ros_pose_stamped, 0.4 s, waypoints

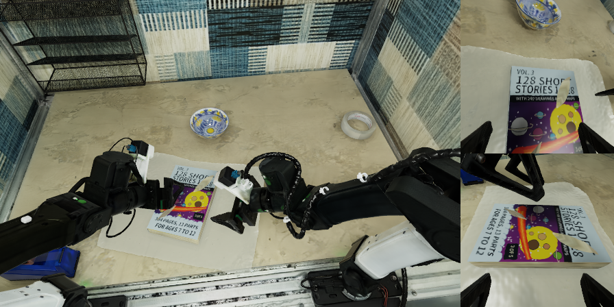R 207 -26 69, 31 82 -48, 93 -36 -1, 92. L 256 113 88, 55 -51 -66, -38 -86 34, 90. Camera -136 -15 718, 60 -6 -80, -11 -99 -1
right_pose: {position: {x: 0.2070, y: -0.0257, z: 0.0689}, orientation: {x: -0.709, y: -0.487, z: -0.418, w: 0.292}}
right_gripper: {position: 0.0920}
left_pose: {position: {x: 0.2559, y: 0.1131, z: 0.0879}, orientation: {x: 0.903, y: -0.123, z: 0.337, w: 0.235}}
left_gripper: {position: 0.0901}

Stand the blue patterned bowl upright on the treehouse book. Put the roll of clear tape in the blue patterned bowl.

right_pose: {position: {x: 0.2384, y: -0.0936, z: 0.0728}, orientation: {x: -0.782, y: -0.405, z: -0.400, w: 0.255}}
right_gripper: {position: 0.0857}
left_pose: {position: {x: 0.3254, y: 0.0955, z: 0.0944}, orientation: {x: 0.921, y: -0.134, z: 0.286, w: 0.227}}
left_gripper: {position: 0.0761}
